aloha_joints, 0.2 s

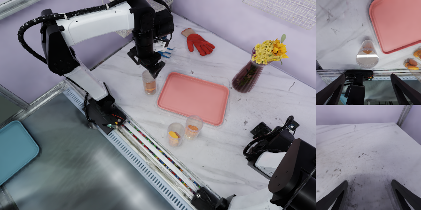R joints 4 103 25 46 10 4, 393 -307 22, 84 -13 -52, -13 -99 3, 94. L joints -19 79 74 -86 0 -17, 205 232 174, -2 0 -100, -3 -100 0, 94. Camera -89 -114 716, 33 33 -88, 68 -73 -2
[-0.327, 1.386, 1.296, -1.496, 0.006, -0.302, 1.00, 0.064, 1.800, 0.436, 0.808, 0.181, 0.075, 1.00]

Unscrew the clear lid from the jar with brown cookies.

[-0.322, 1.396, 1.268, -1.462, 0.006, -0.297, 1.00, 0.064, 1.800, 0.436, 0.808, 0.181, 0.075, 1.00]
